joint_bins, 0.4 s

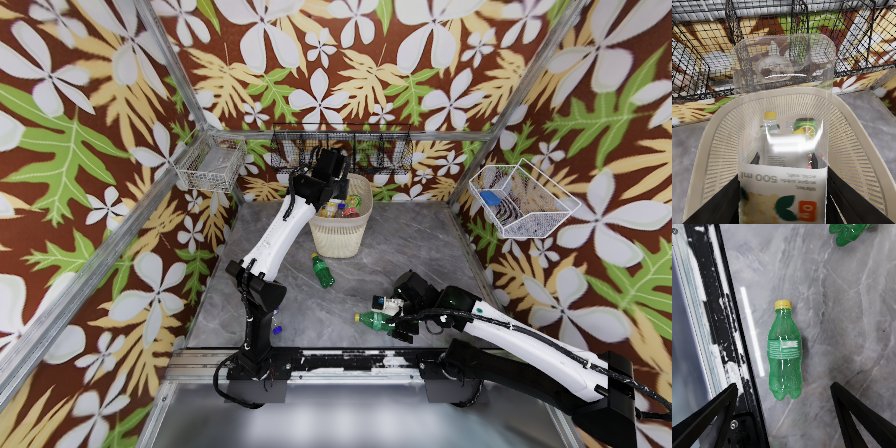R joints 48 59 43 -53 -12 -28, 121 -115 108, 8 38 -92, 98 -21 0, 95. L joints -31 117 137 -57 -14 -12, 486 62 340, 78 -18 -60, -22 -98 1, 56. Camera -48 64 797, 63 0 -78, 0 -100 0

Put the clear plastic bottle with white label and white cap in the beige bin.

128 128 128 128 128 128 252 128 128 129 127 128 128 40
